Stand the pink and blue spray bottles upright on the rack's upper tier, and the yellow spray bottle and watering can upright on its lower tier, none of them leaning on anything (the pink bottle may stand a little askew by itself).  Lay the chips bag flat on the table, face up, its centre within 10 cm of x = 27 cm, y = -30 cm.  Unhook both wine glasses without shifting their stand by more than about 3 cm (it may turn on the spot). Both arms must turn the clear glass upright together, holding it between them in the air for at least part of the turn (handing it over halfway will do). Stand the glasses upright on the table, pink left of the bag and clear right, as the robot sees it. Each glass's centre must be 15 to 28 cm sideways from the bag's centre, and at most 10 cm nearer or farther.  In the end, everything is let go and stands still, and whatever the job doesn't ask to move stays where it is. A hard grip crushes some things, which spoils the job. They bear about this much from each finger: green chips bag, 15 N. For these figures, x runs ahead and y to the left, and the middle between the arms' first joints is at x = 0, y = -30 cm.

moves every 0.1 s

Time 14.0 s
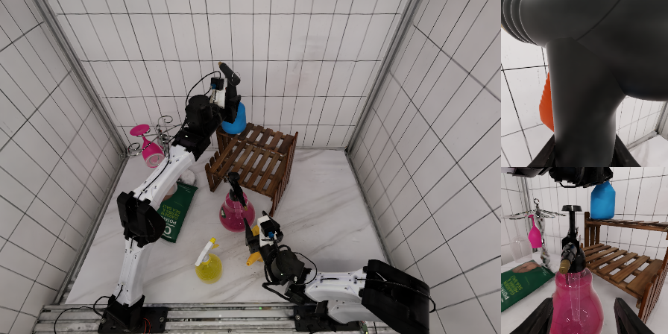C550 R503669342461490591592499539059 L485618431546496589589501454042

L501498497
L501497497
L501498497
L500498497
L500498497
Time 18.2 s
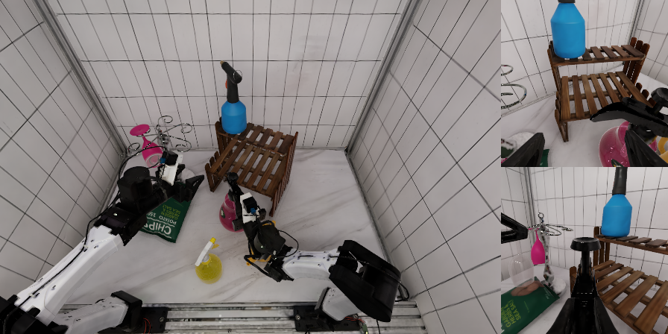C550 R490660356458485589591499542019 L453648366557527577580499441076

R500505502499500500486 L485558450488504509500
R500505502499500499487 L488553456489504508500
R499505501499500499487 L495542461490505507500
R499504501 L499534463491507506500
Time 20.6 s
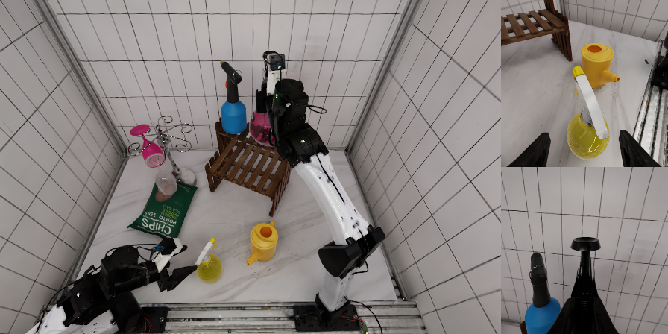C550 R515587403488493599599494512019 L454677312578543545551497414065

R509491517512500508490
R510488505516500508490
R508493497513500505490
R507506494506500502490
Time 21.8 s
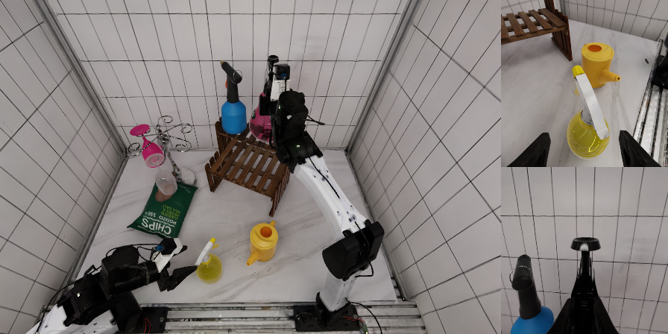C550 R517592408489484598599499511019 L454678312578543545551497414065

R501503499
R501502499
R501502500
R501502500
R501502500
R501502500
R501502500
R500502500
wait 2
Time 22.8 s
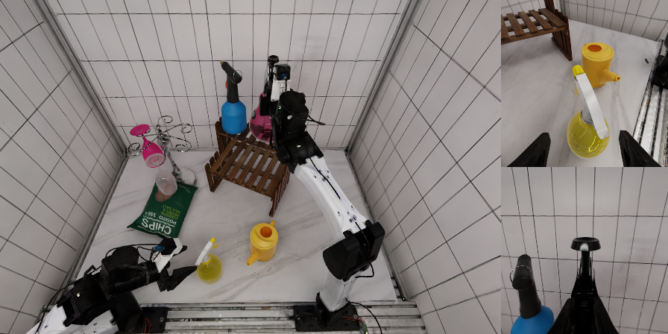C550 R517592408489484598599499511019 L454678312578543545551497414065

R500501500499500499540
R500501500499500499540
R500497500501500500528
R500488498505500503500
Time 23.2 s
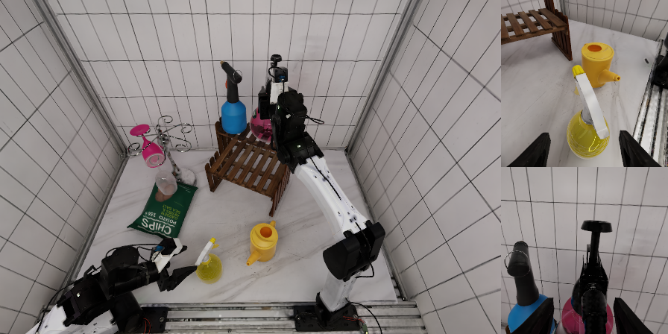C550 R517596408489491599599496511058 L454678312578543545551497414065

R500485498506500503500
R500486498506500503500
R500487498506500503500
R503490484505501503500 L503506499501499500500
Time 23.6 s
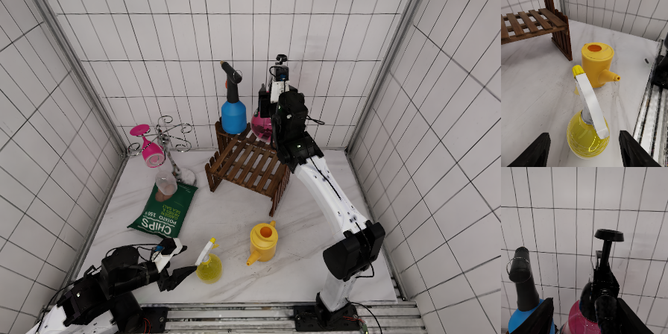C550 R518594408489487599599497511059 L454678312578543545552497414065

R505495470504502503500 L506511497
R507502453502502502500 L513512503503499498500
R508498440503501502500 L517506512506498496500
R504502442503496501500 L524500521506497494500
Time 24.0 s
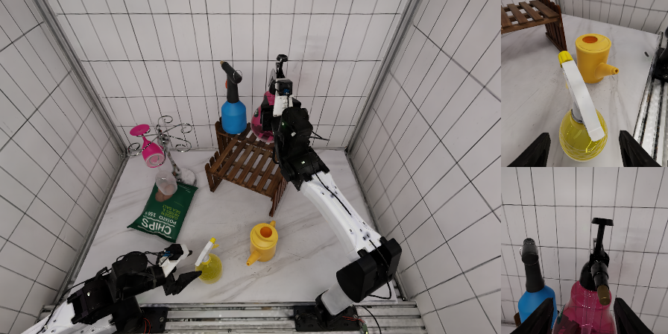C550 R519597395489487599599498510059 L458685312578545544550499413065

R501510452502491500500 L531497525506497493500
R497534462498484498495 L530498521504498494500
R490555467495476495495 L527498517503499494500
R490571468493471493494 L516496510502499495500
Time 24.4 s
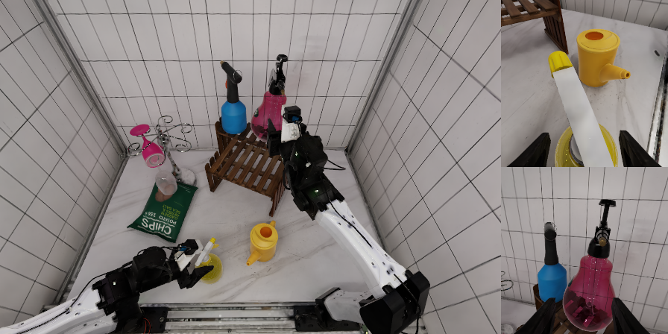C550 R521606383479488597598496521054 L464690317577546545551499414065

R493573467494470494500 L508497505501500497500
R494572465495469495495 L504496502
R493570464495469496500 L503497501
R494569464496469496495 L503497501
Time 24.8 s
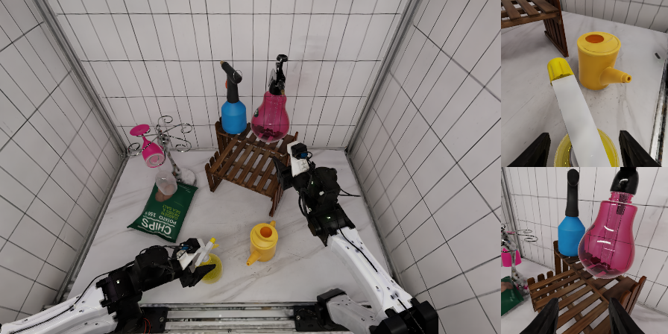C550 R524633374456500590590492544049 L466690318577545545551499414065

R494569463496469495500 L502498501
R495570462497469495495 L502497501501500499460
R495569461497470494500 L502497501501500499460
R496569460498470494495 L502498501501500499466
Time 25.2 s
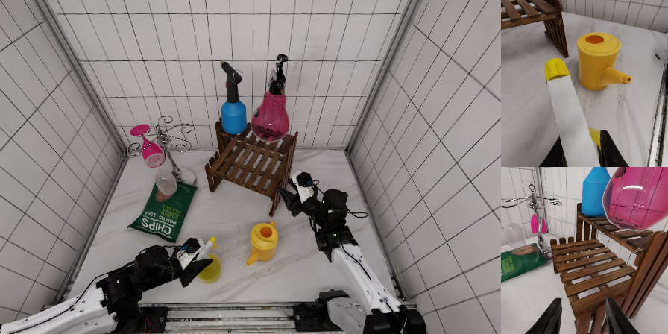C550 R528661364435511575575494566042 L466690318577545545551499414029

R497569460499471494500 L502498501500500499483
R499571462500472494495 L501498501500500499483
R499574463499474495500 L501498500500500500483
R497567469499478496495 L499490500499499502490
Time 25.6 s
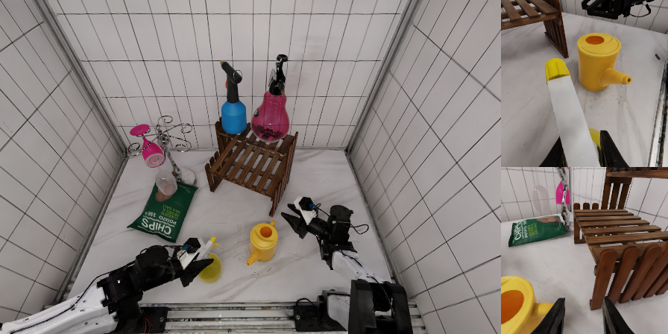C550 R531687355422520559560496580036 L466690318577545545551499414029

R495559475500482497500 L497482500498499504490
R490543485500488498500 L498465512499494502490
R487533493499493499500 L499451526501489499490
R489519494498495500500 L499447544501482499490
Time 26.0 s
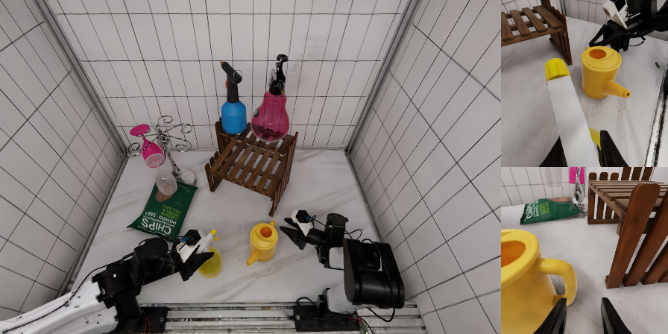C550 R530702352417524551552499585033 L467679321575545548554499416028

R491512493496496501500 L496448557501476500490
R495507493496498501500 L495450565500473500490
R496507492496498501500 L494452567500472500490
R496507492495498501500 L492454568500471500490
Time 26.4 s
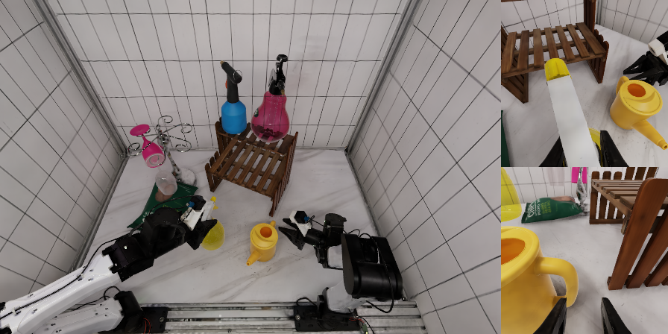C550 R529703352417523550551498586033 L469666342560547565574499432028

R496508492495498501500 L490454567501471500490
R496508492495498501500 L489455567501472501490
R496508492495498501500 L488457566500472501490
R496508492495498501500 L488460566499472502490
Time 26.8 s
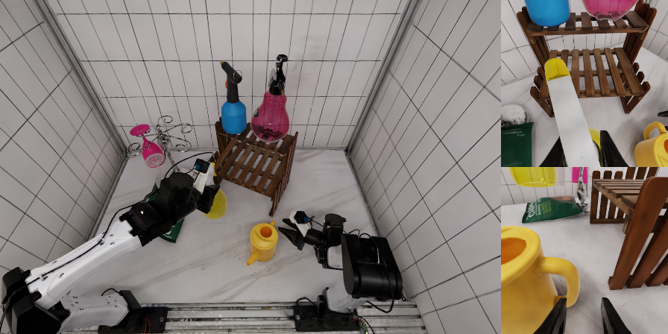C550 R529703352417524550551499586033 L470652363541546578589500453028

R497507493495499501500 L487462565499472502490
R498504495497499501500 L487468565499472503490
R499502497 L486473565499473503490
L489482562499476502490
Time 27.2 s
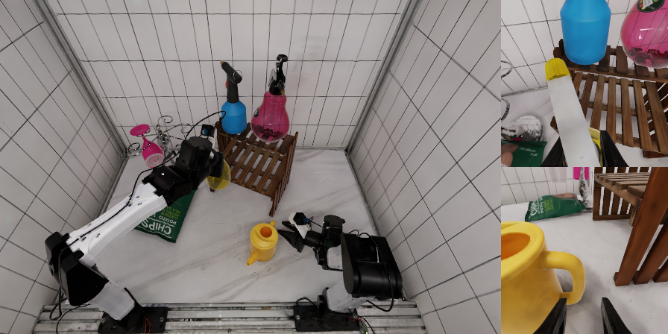C550 R528705351416525548550502586033 L472641386521546586597500476028

L491490558500479501490
L495502550500485501490
L499510544501489500490
L502517536502494499490
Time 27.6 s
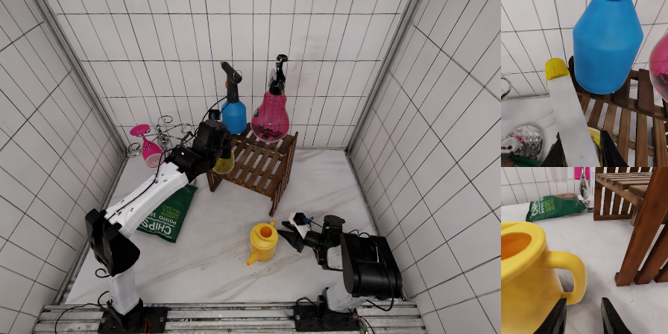C550 R528705350416525548550502587033 L474643403510546588599500489028

L505518532504496498490
L501517522503497499490
L497520513501497501490
L494515506
